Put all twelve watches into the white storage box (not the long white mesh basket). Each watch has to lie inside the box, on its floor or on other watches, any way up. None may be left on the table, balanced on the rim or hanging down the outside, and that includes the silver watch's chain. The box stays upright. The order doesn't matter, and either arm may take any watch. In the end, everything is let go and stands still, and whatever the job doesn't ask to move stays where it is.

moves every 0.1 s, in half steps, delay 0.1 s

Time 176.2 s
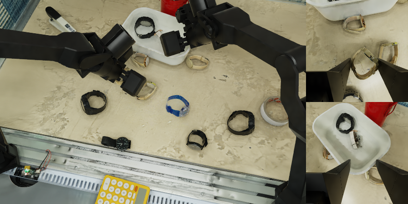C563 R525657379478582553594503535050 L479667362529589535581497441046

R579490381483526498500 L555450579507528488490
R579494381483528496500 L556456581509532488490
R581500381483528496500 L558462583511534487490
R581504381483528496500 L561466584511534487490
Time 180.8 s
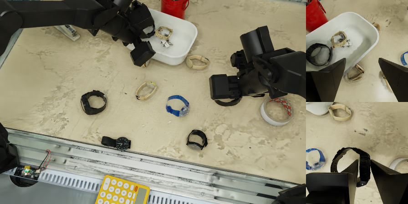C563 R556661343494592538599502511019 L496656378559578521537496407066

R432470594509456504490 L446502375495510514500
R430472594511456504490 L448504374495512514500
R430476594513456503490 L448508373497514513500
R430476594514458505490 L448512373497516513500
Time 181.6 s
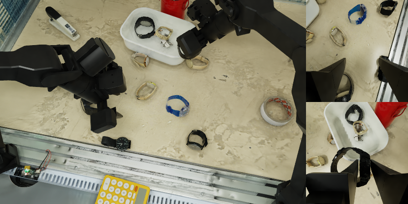C563 R529654381466585540577501564019 L476658327547588505516497401066

R451496565507482503490 L470520406499528506500
R465498545504488501490 L480516433501520504500
R483498523 L490508467500510502500
R494498508 L496504491
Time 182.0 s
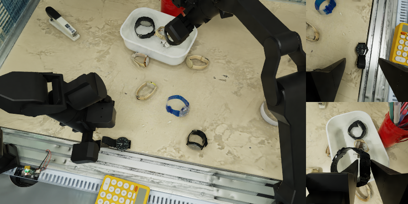C563 R520654393460583539569499573019 L470662310544590497499497400066

hold
hold
hold
hold
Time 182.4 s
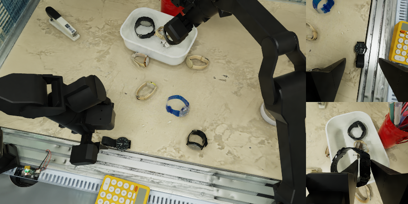C563 R520654394460583538569499573019 L470662310543590497499497400066

hold
R502524500 L516524498
R502552500498500500490 L532550497501502498500
R502570500 L538566495
R502568501496500499490 L538568497
R500552502 L528554498
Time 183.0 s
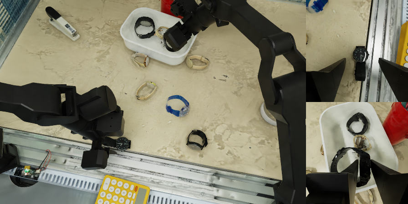C563 R520662393460584537569500573019 L475670309545589497497498400066

R500540500 L518538500500502502500
R500520498 L508518500
R500508498 L502506500
hold
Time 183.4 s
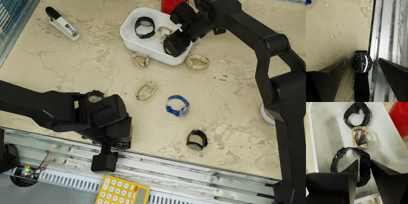C563 R520670393460584537569501573019 L479678309544590497497498400066

hold
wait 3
R500500500500500500514 L502500500500500500460
R502498500502500500514 L500500500500500500460
R502500500500500500513 L500500500500500498460
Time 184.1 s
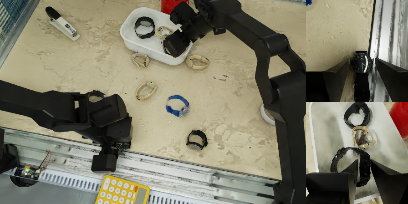C563 R520670393460584537569501573027 L479678309544590497497498400044

R500500500 L498500500500500500466
R511472485 L500498500500500500467
R519446467 L500500500500500500467
R532436427491528498500 L505472521500492500490
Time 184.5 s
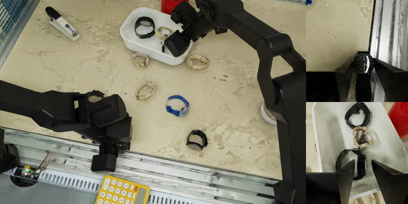C563 R521667391460584537569501573033 L479678309544590497497498400035

R539436394483556496500 L506446544500482500490
R540458382478574495500 L515434589502460500490
R542474388483578496500 L518438623502442500490
R539486392489580496500 L523446644501430498490
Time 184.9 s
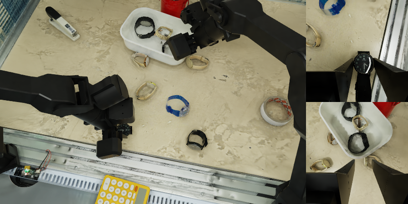C563 R528655372478589540590504542033 L481669321544590505515499401035

R537492393491580496500 L522456647501426498490
R537498387497576497500 L522464647501426496490
R538498380503572495500 L522466647503426495490
R532502400503550497500 L520472649503428495490
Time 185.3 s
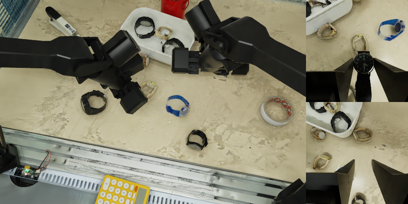C563 R535653349504591541599500490033 L486661350536589528561500421035

R524500425504532499500 L520474649505432495490
R514502462502512500500 L520478649506436492490
R503500487 L522480649506440492490
L522488647507446494490
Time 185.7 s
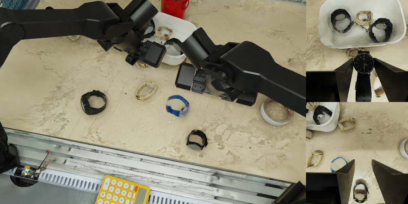C563 R539652337514590542595499470033 L490657379522586545590499457035

L521490643507452494490
L516496613505466495490
L511498584503478495490
L508500541501490498490
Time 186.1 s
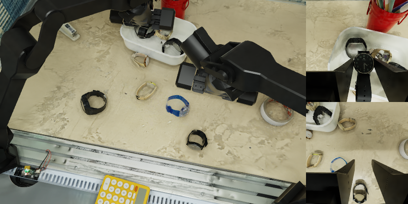C563 R539652337514590542596499470033 L494656405510584554599497485035

L501500512
hold
hold
hold
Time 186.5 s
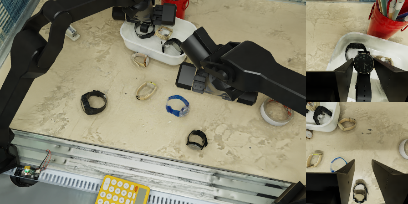C563 R539652337514590542596499470033 L495657408509584554599497488035

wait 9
L502522500499500502490
L502540500497502503490
L500552500
L499552502497500503490
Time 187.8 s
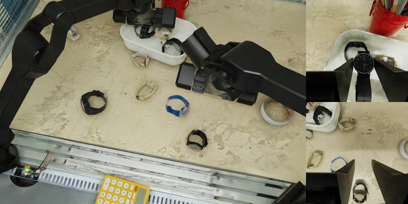C563 R539652337514590542596499470033 L495661408508584553599498488035

L500538502
L502528500
L500516500
L498506500
